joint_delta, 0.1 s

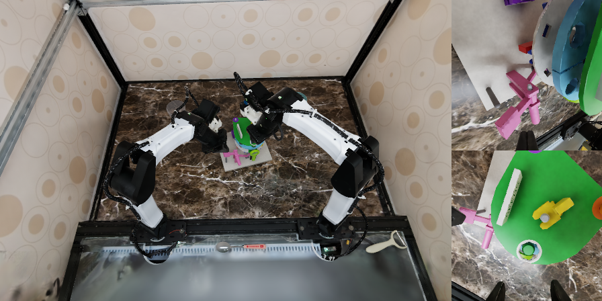R joints 40 102 97 -72 0 3, 296 -64 189, 18 15 -97, 59 -81 -1, 43. L joints -29 98 71 -44 28 -37, 283 50 120, 1 -54 -84, 4 -84 54, 0. Camera -150 43 923, 47 1 -88, -2 -100 -2

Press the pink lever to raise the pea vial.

R503482488507508507501 L490493504479467493500
